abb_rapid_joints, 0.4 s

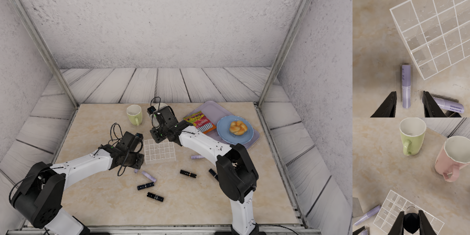R joints 40 112 92 -26 1 1, 418 33 161, 55 43 -72, 61 -79 0, 19. L joints -31 92 55 -26 -3 -13, 320 122 65, 41 -19 -89, -33 -94 5, 35. Camera -129 -57 884, 66 0 -75, 0 -100 0
T_ROB_R: MoveAbsJ [39.6,112.0,91.6,-25.6,1.0,0.6], vmax, fine, tool0;
T_ROB_R: g_MoveTo 19.4;
T_ROB_L: MoveAbsJ [-31.5,92.2,54.8,-26.0,-3.1,-12.6], vmax, fine, tool0;
T_ROB_L: g_MoveTo 34.7;

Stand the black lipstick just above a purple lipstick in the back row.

T_ROB_R: MoveAbsJ [39.7,112.4,92.3,-25.3,0.9,0.8], vmax, fine, tool0;
T_ROB_R: g_MoveTo 6.6;
T_ROB_L: MoveAbsJ [-31.1,93.4,55.4,-27.5,-3.8,-12.9], vmax, fine, tool0;
T_ROB_L: g_MoveTo 35.2;
